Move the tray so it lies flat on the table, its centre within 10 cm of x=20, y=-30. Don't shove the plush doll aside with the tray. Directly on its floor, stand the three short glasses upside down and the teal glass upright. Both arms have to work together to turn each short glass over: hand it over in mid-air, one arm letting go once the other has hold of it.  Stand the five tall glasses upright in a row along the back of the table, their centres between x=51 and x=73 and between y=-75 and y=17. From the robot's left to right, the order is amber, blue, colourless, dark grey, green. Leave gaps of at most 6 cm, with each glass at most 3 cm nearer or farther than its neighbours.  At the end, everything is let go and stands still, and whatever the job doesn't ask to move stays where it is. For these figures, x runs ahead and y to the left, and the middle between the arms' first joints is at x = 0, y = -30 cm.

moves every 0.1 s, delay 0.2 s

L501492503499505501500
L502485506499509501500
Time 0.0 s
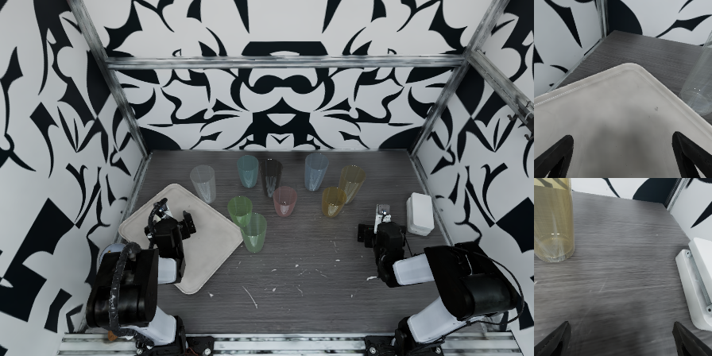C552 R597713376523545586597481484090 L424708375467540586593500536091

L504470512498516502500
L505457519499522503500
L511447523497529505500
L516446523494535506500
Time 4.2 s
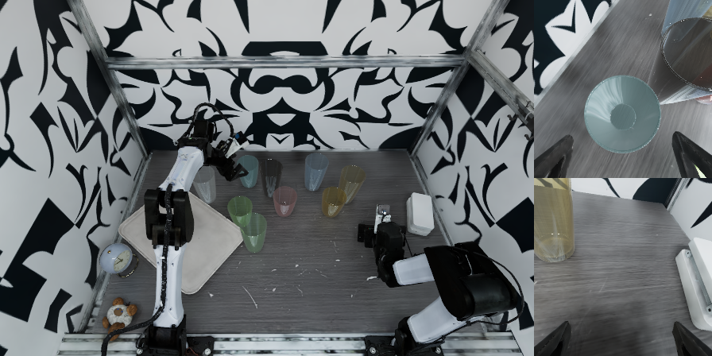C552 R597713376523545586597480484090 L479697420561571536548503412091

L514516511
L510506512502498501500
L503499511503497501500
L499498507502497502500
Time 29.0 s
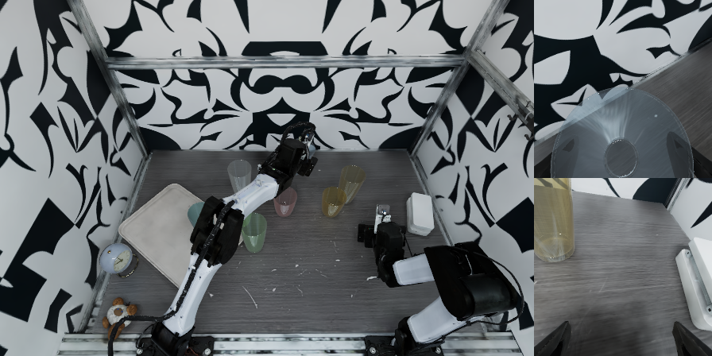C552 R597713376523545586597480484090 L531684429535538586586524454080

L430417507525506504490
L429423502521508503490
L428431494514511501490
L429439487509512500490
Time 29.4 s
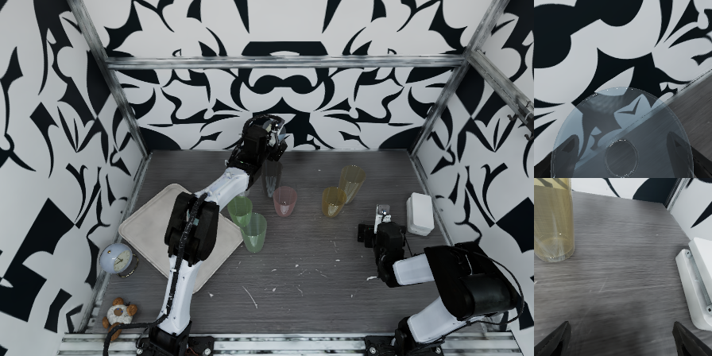C552 R597713376523545586597480484090 L505672436531525592583539461080

L433454476502515498490
L437470468496518497490
L446493459489520495490
L453510454484522494490
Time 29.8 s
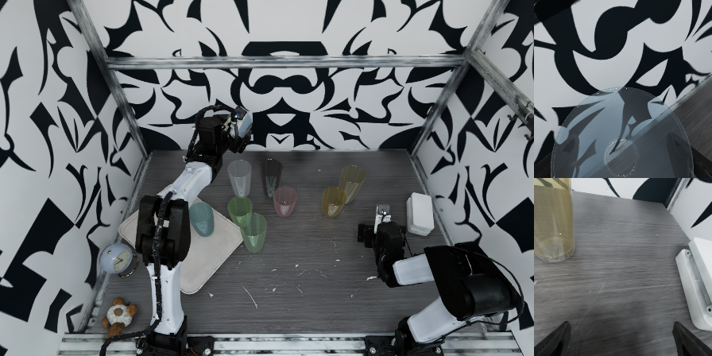C552 R597713376523545586597480484090 L476663435536524590581540457080

L468526451480523492490
L480534452479524491490
L493536457480523490490
L501538464481522490490
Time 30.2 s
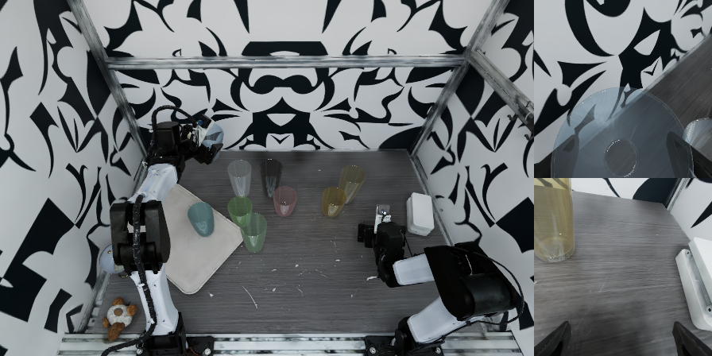C552 R597713376523545586597480484090 L455672425550538578576525440080

L506541474486517492490
L507540481490512494490
L506526487497508495490
L505517492501506496490
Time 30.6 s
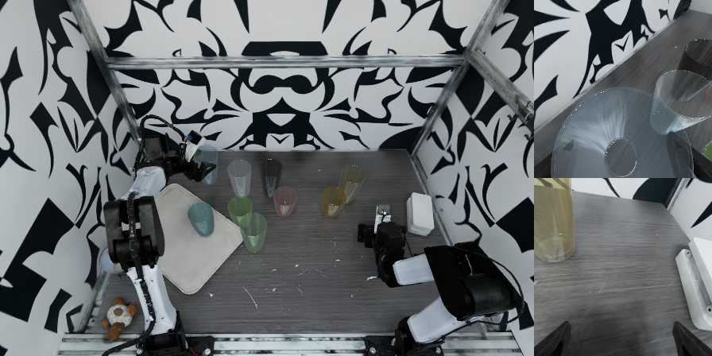C552 R597713376523545586597480484090 L451687416564547561566506425080

L503505497503504497490
L502496500505503498490
L502489501505503498490
L502487501505503498490
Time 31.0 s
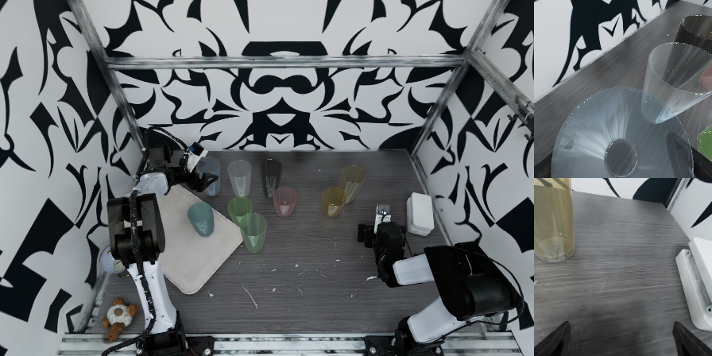C552 R597713376523545586597480484090 L452696413567549556564501423080

L502488500504503498490
L502488500504502498490
L501489500503502498490
L501491501
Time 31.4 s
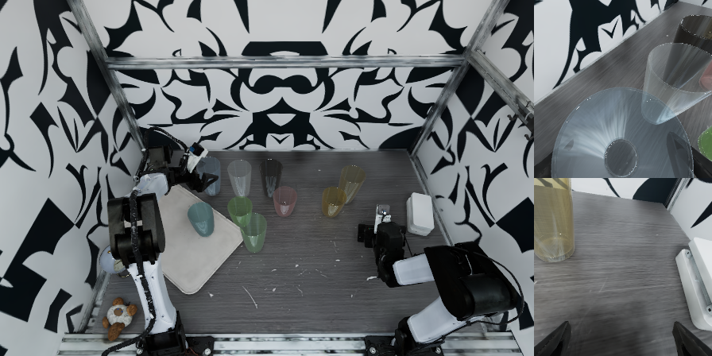C552 R597713376523545586597480484090 L452696413568548556563502422080

L501492500
L501493501
L500494501
L500494501
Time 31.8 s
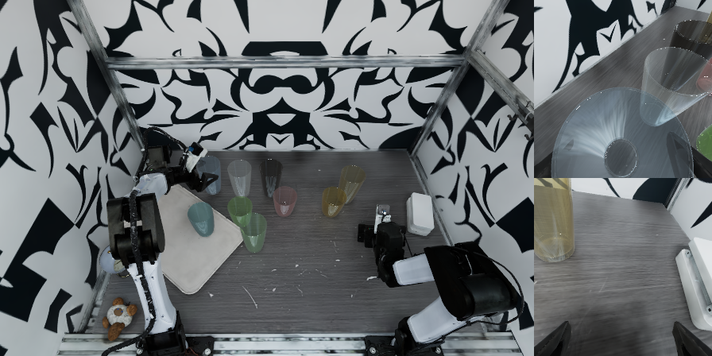C552 R597713376523545586597480484090 L452695413569546556562502421080

L500495501
L500495501
L500495501
L500495501
L500495501
L500496500
L500498500
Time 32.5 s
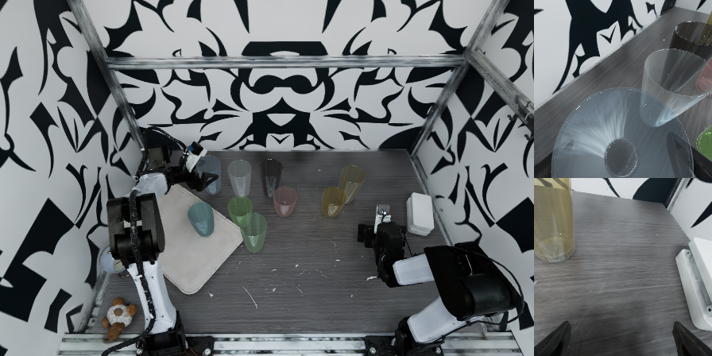C552 R597713376523545586597480484090 L452694413570545556562502421080

L500498500
hold
R498490502501502501500 L499503499499500500490
R497480505503503501500 L497508498498500499490
R493462508505507503500 L497513497
R488448510508509504500 L496518496497500498490
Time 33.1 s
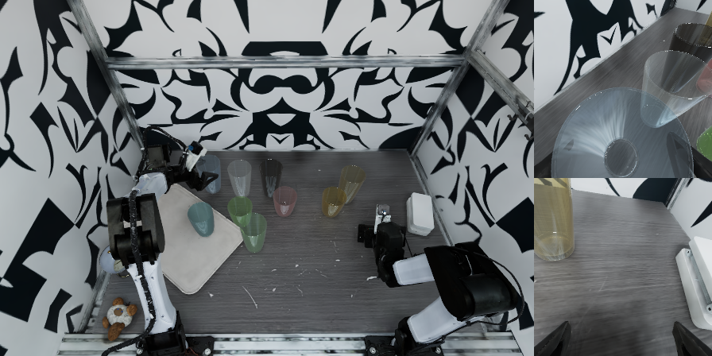C552 R597713376523546586597480484090 L452694413570545556562503421080

R475442506507511507500 L497520497497500498490
R468445500504513508500 L499523496497500498490
R455461494498512509500 L500524496497500498490
R448474491494513510500 L501524496496500498490
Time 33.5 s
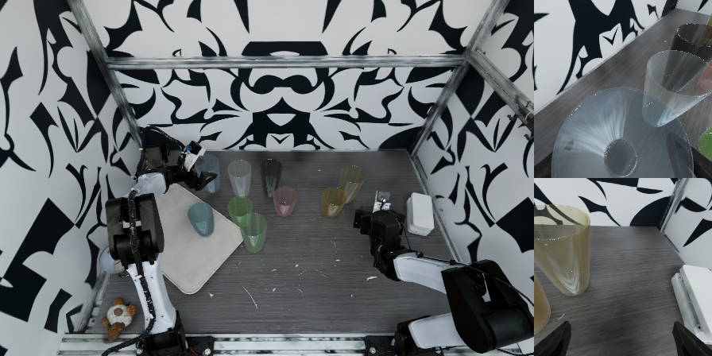C552 R592698380525538589597486479090 L451693413569545557562503422080

R448496490489512510500 L501521496496500498514
R450512492486511509500 L500521497496500498511
R463530496484510507500 L501522496495500498509
R471537501484508507500 L500523495494500498500
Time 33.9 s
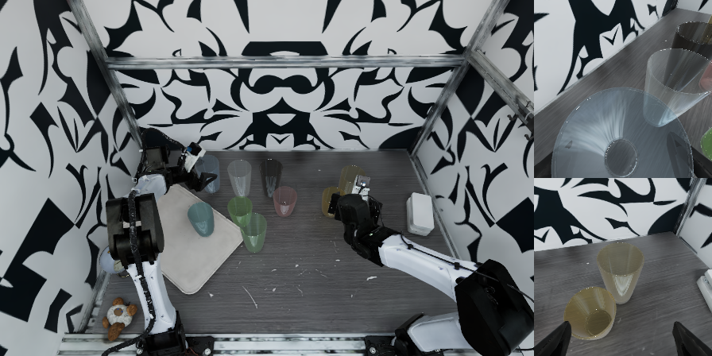C552 R570683381523540589597499476090 L451694413569544557562504422081

R486536507488507505500 L496518492494500498500
R494532512492505504500 L491509489495500499500
R498520509496503503500 L484497485496500499500
R499508506498502502500 L481486481496500500500
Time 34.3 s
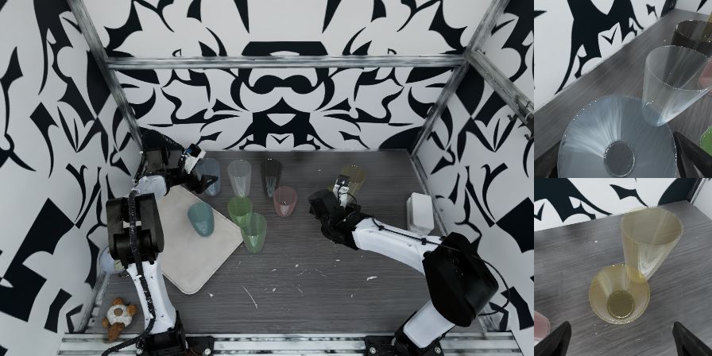C552 R557694384525555580595501470090 L451695412570543557562503422089

R499498505501502503500 L481477478495499495500
R499495504502501502500 L484466478494497491500
R499496503 L489458477491495485500
R500497503 L494456476487492480500
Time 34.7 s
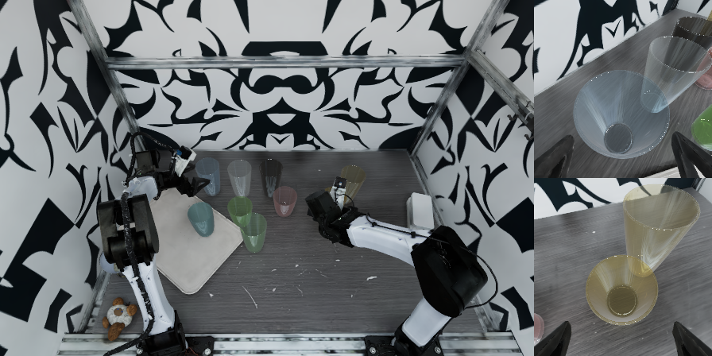C552 R557699385525558577595501469090 L445696409570545556564497423089

R500497503 L504457474483491474500
R500497503 L512457474480491471500
R500498502 L521460477480492469500
L527462480480492469500
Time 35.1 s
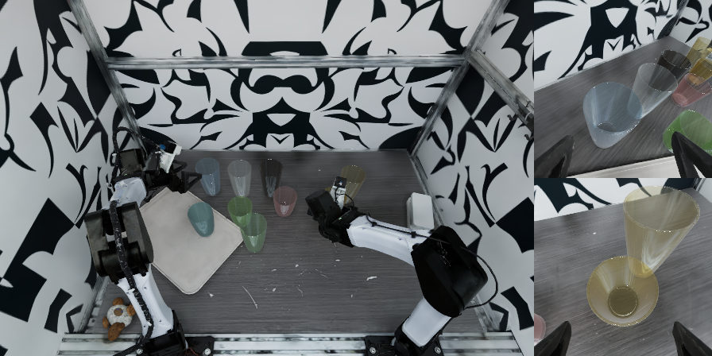C552 R557698385525558578595502469090 L441682402572537558568476431089

L533468481480494468500
L536471482480495469500
L537475482481496469500
L534476482481496470500
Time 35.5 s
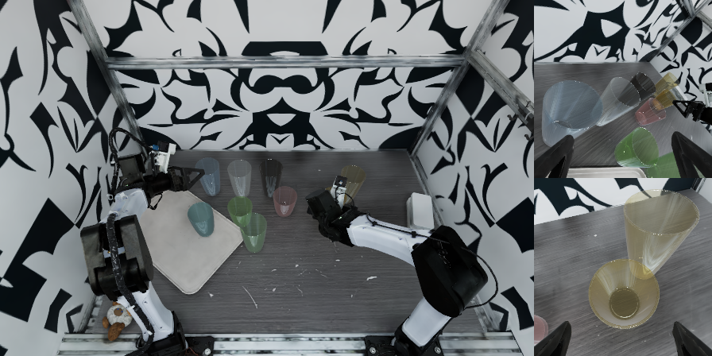C552 R557698385524557578595503468090 L448674395577527558561441446090

L530478481481496471500
L528477481481497471500
L524478480482497473500
L521479480483497475500
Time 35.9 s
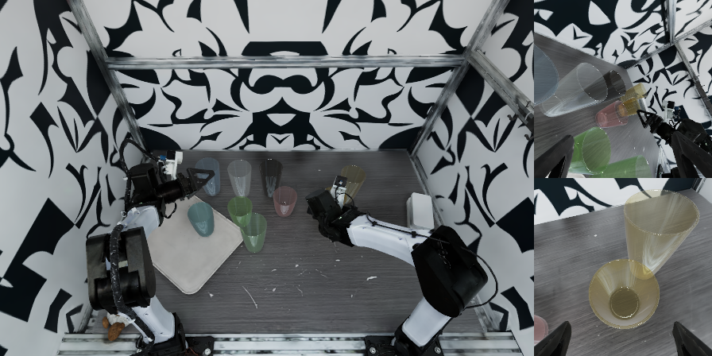C552 R557698385524557578595503468090 L457672388582516555540415466090

L517479482486497478500
L513480483487497480500
L509481487489496483500
L507482488491496485500
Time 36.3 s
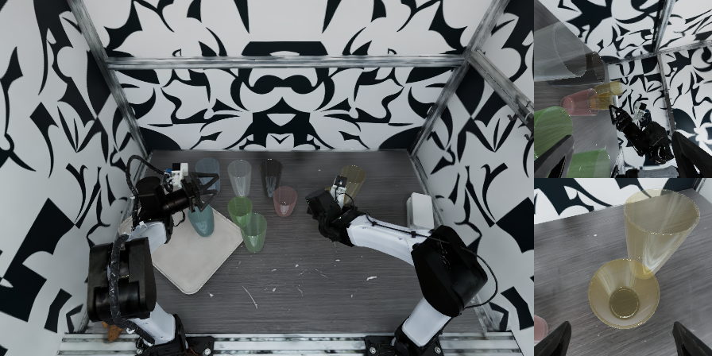C552 R557698385524557578595503468090 L463670381584507553517402487090

L505484494495496490500
L503487499499496494500
L501489503501496498500
L500491504502496499500
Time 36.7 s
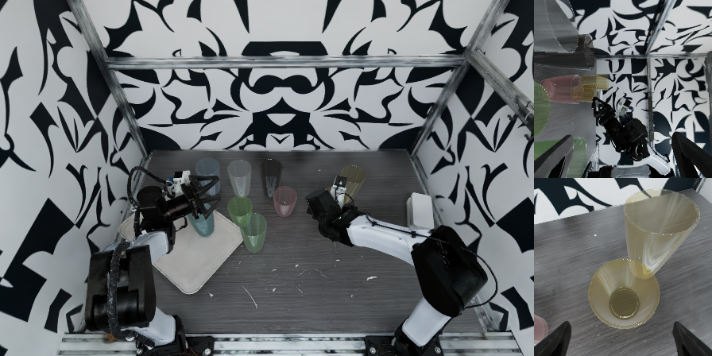C552 R557698385524557578595503468090 L465668377585502553503400499090

L501492504503496500500
L501493504503496500500
L500493503503497500500
L499495502502498500500
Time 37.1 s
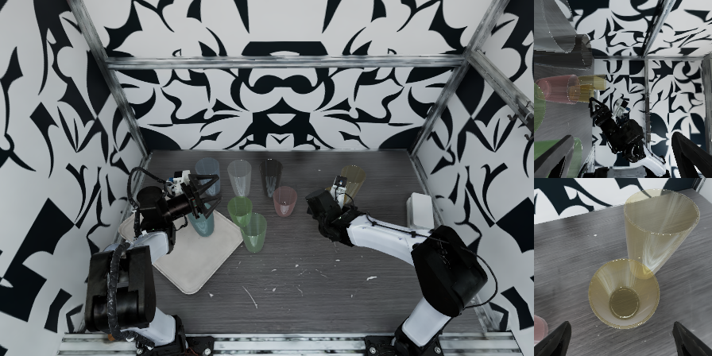C552 R557698385524557578595503468090 L465667377584501554502400499090

L499498501
hold
hold
hold
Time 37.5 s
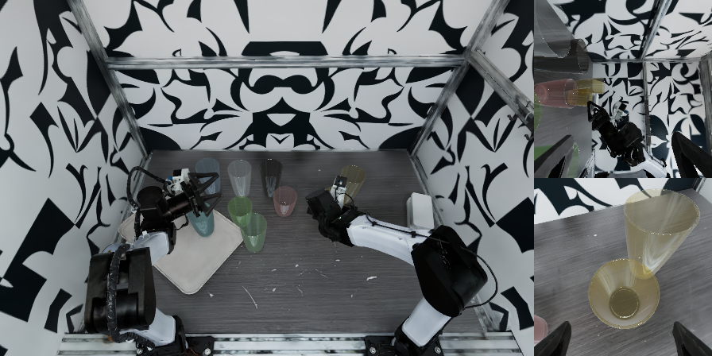C552 R557698385524557578595503468090 L465665377583500556502400497090

hold
R501511503
R503522507
R506530515
R508533521
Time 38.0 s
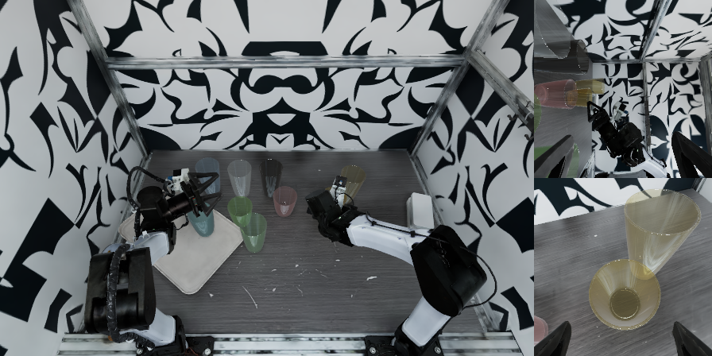C552 R557699386525557578595503468090 L465665378583500556502400497090

R506522525
R503513526501497501500
R499503523502497502500
R496497522502496502500
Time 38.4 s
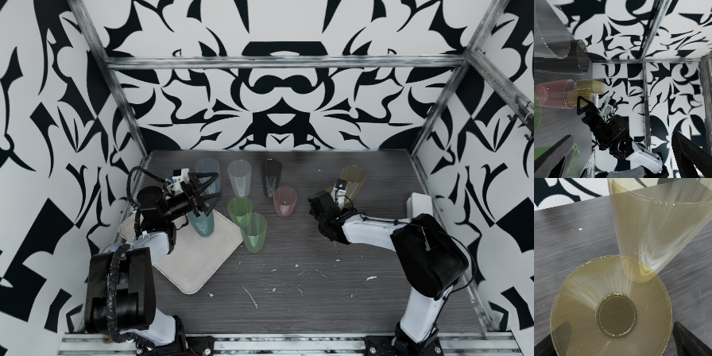C552 R562710391529558576594500465090 L465665378583500556502400497090

R494494516502496502500
R493495510502496502500
R492496506501496502500
R492497505500496502500
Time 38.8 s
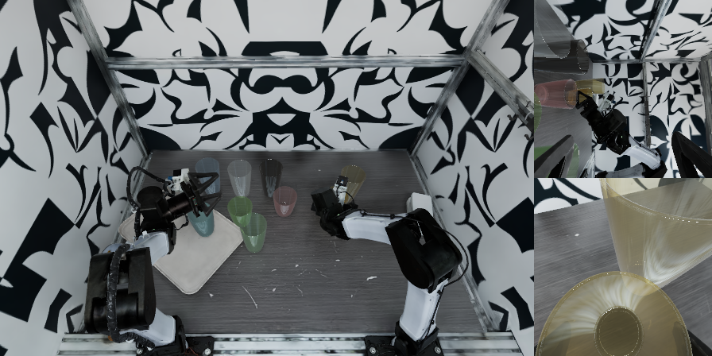C552 R563711396529557577593501465090 L465665378583500556502400497090

R493499504500497501500
R493498504500497501500
R494498503
R496498502
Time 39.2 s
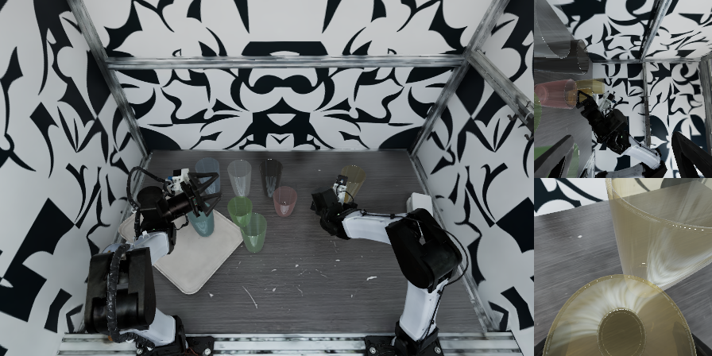C552 R562711397528557578594501466090 L465665378583500556502400497090

R497499501
hold
hold
hold
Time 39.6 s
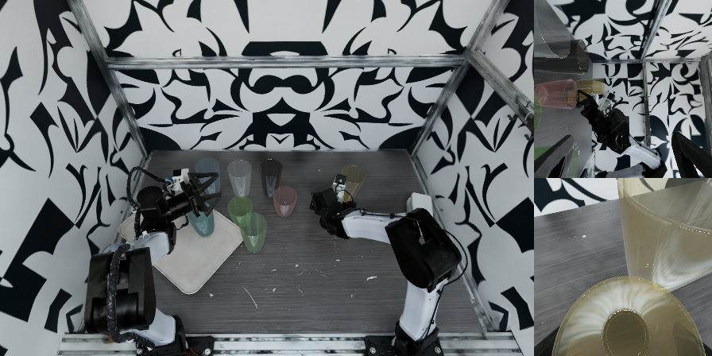C552 R561710397526557578595502467090 L465665378583500556502400497090

R500499501500500500466
R500499501500500500466
R500500500500500500475
R501500500500500500475
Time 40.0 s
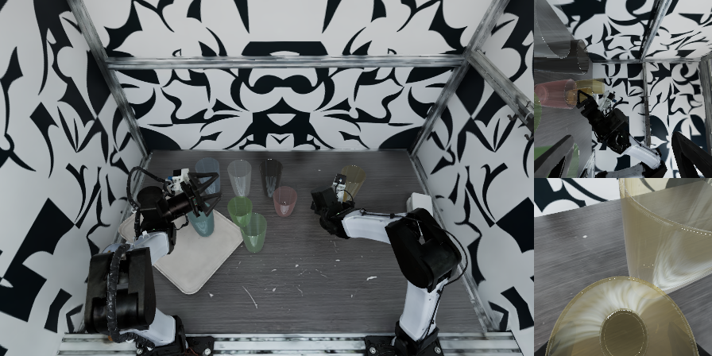C552 R561710398525557578595502468081 L465665378583500556502400497090

R501492500500500500475
R501485500
R498473500500500502490
R496463499501500505490
R488453498503499513490
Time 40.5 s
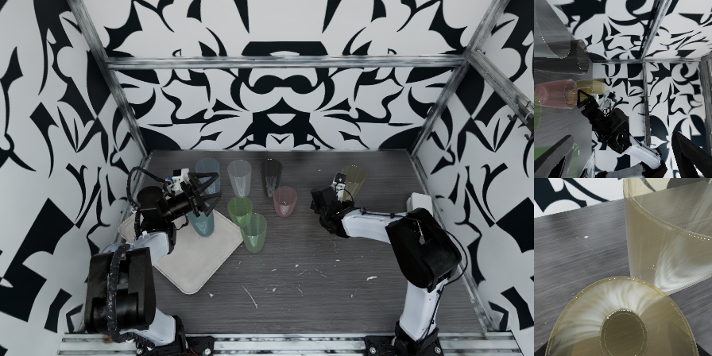C552 R561710398525558578595502468081 L465665378583500556502400497090

R482448498505498521490
R472448498506496529490
R465450497506494533490
R457452497506492536490
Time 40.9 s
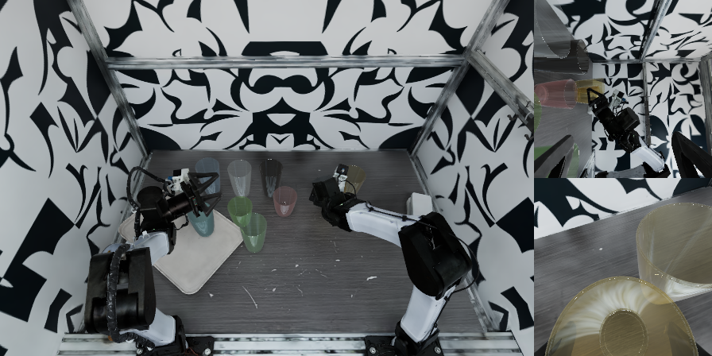C552 R557698399517558580594513470081 L465665378583500556502400497090

R450452497506491538490
R444451496506489539490
R439449496507487540490
R437447497507486540490
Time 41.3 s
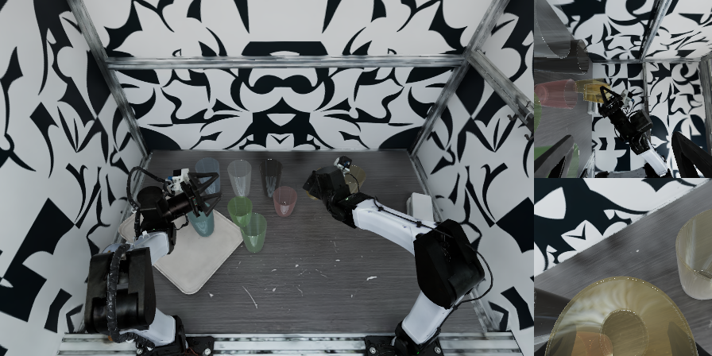C552 R547688400494556583587543477081 L465665378583500556502400497090

R436445497507485541490
R434445497507483541490
R432450496505482541490
R431459494503481540490
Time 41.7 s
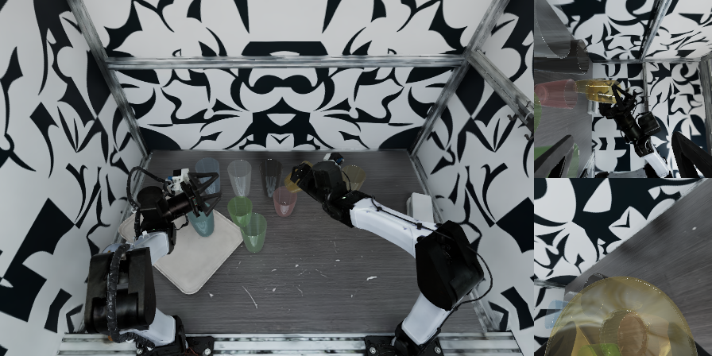C552 R532681400470548582572568486081 L465665378583500556502400497090

R430468493501480538490
R433474490500480536490
R437474488500481535490
R444475486500482533490
